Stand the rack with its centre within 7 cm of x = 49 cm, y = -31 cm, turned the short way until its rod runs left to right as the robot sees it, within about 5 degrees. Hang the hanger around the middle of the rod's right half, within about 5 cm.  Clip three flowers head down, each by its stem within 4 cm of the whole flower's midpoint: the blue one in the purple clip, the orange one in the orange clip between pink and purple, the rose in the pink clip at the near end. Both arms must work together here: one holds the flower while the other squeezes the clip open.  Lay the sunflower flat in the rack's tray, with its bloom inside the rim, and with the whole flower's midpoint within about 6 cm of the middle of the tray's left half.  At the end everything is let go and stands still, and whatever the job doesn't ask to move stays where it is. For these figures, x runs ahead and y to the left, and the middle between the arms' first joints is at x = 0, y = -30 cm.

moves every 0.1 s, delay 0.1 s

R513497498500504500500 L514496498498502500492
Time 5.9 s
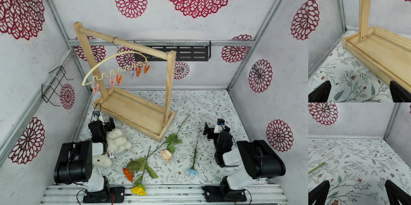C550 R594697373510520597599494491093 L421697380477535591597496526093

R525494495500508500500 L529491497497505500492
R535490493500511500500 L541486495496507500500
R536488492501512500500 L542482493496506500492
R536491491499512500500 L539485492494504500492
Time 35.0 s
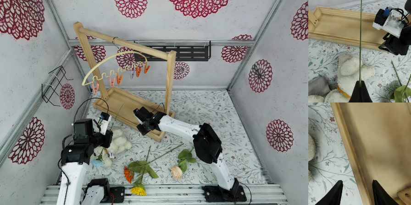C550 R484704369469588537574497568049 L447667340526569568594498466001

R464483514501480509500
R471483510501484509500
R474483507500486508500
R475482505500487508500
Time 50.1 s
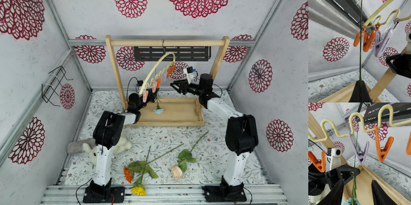C550 R528649413412509547546541579046 L509664417572481566551450430001

R501476517506507506500 L508487512507497488500
R500480516506507504500 L508489512507497489500
R499484514505506503500 L508494510505497491500
R498486512505506502500 L507497509504497492500
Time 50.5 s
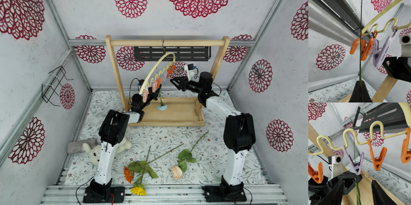C550 R528646417414504550547543577046 L513661420570470565546450427001

R497485511505505502500 L506497510504497492500
R498486511505505502500 L505497510504497493500
R499487511505505502500 L506499510503497493500
R500488510504505501500 L504500507502497494500
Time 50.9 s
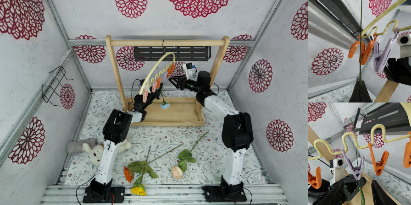C550 R526645418414503550547543577046 L515660422568464564544450426001

R502488508504505501500 L502500505501497495500
R503488507504505501500 L501501504501498497500
R504489506504505501500 L500501504501498497500
R504489506504505501500 L500502504501498498500
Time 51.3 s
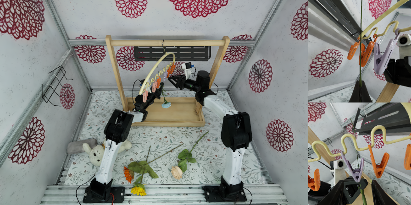C550 R525645419414503550547543577046 L516660422566461564543450425001

R504489506504505501500 L500503504500498498500
R503489505504504501500 L500504504
R502490503504503501500 L500502502
R501492502503502501500
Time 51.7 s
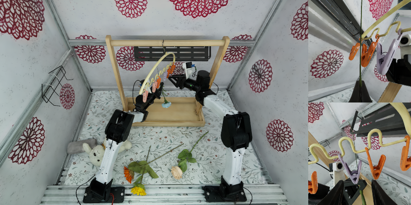C550 R526644420415503553549542576046 L516661423565460565543449426001

R500494500
R500496499
R500497499
R500498499
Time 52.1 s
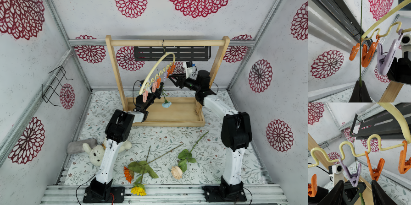C550 R526643421416501555550541576046 L516661424564460565543449426001

R500498499
hold
R500498499
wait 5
R497498497499499500500 L502499497500499500500
R493497496499498501500 L503498494499499501500
R490496496498497501500 L504497491
R489497497498497501500 L503496489498497502500
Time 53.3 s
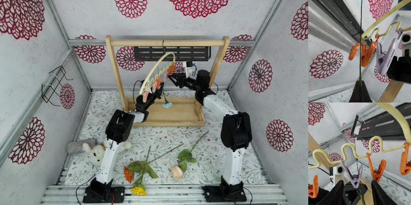C550 R525642421416500554550541576046 L517661423564460565543448426001

R488500501 L500492492499497501500
R489506505 L497485494501497501500
R487512508496500499500 L495480496503498500500
R487518511495500499500 L494480496503498500500
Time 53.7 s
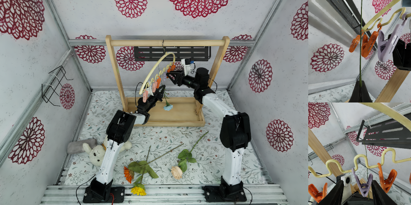C550 R522636420415497552547540579046 L519665421565464567544446428001

R488522512494501499500 L495482496502498500500
R493523511494501499500 L494482496502498500500
R495521511494502499500 L495484497
R495518511495502499500 L497490499
